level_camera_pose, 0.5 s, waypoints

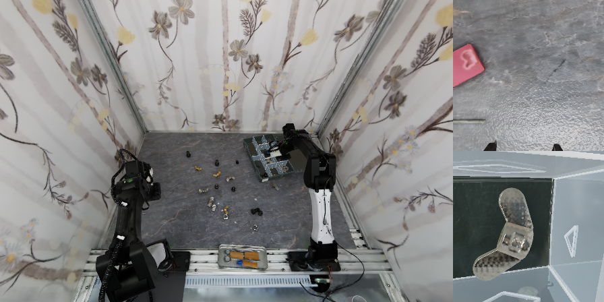R 303 858 656, -24 96 17, -26 -23 94, 16. L -308 747 366, -6 93 37, 98 -1 18, 40. Camera 884, 1 77 63, 100 -2 0
R576714414476596517474477594016 L423687342494593537598499518040

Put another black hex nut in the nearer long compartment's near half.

R576707415475594522474471592022
